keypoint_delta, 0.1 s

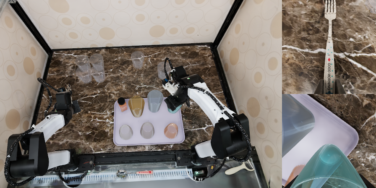R 163 821 371, -9 99 11, 81 1 59, 77. L -402 895 388, -24 79 56, 93 3 36, 16. Camera 942, -1 89 46, 100 1 0

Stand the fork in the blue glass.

R500523500528499533461498483 L513436500493501494523504505
